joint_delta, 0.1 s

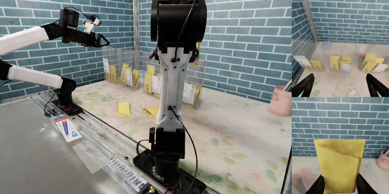R joints 38 83 48 30 36 1, 402 -121 267, 100 2 -8, 2 -100 3, 52. L joints -2 26 42 -31 -2 -3, 234 301 292, 96 0 -27, 1 -100 4, 92. Camera -292 -502 377, 67 63 -39, 68 -73 0

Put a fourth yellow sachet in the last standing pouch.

R493483485529503501487 L500500500500500500501
